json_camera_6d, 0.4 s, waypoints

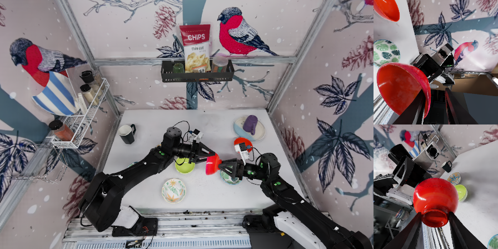R 158 181 713, -95 -14 30, 30 -2 95, 47. L 103 132 683, 98 18 2, 13 -60 -79, 32. Camera 881, -1 -65 -76
{"right": {"position": [0.158, 0.181, 0.713], "rotation": [0.124, -0.991, -0.059, 0.301, -0.019, 0.954], "gripper": 0.047}, "left": {"position": [0.103, 0.132, 0.683], "rotation": [0.126, -0.783, 0.609, 0.127, -0.596, -0.793], "gripper": 0.032}}

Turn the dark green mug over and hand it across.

{"right": {"position": [0.175, 0.179, 0.706], "rotation": [0.118, -0.990, -0.080, 0.314, -0.039, 0.949], "gripper": 0.040}, "left": {"position": [0.047, 0.120, 0.701], "rotation": [0.089, -0.798, 0.597, 0.196, -0.573, -0.796], "gripper": 0.032}}
